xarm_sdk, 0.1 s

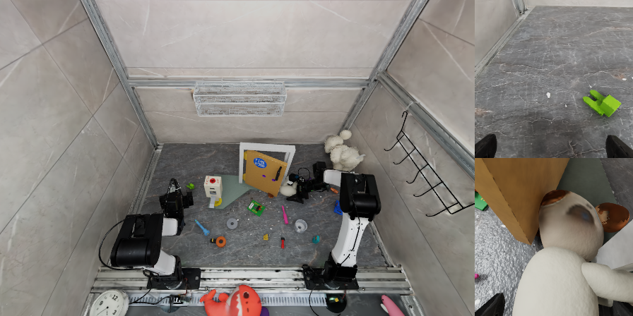R 387 -210 27, 12 75 -65, 99 -15 0, 89. L 349 356 64, 84 27 -47, 25 -96 -11, 93. Camera -120 63 901, 64 0 -77, 0 -100 0
right.set_servo_cartesian([386.9, -210.0, 27.1, -179.9, -49.7, 81.2])
right.set_gripper_position(817)
left.set_servo_cartesian([349.4, 356.0, 63.7, -167.1, -61.0, 3.3])
left.set_gripper_position(850)

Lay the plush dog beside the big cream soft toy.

right.set_servo_cartesian([386.3, -211.0, 26.1, -179.9, -49.2, 81.1])
right.set_gripper_position(768)
